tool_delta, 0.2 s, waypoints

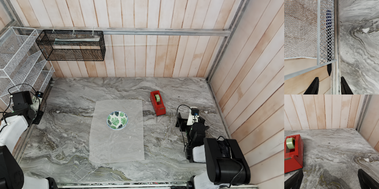R 260 762 482, 7 22 97, 100 1 -7, 93. L -547 719 451, -50 73 47, 83 56 0, 36. Camera 877, 1 77 63, 100 -2 0

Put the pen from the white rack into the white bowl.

R500500500 L506498525502499498501
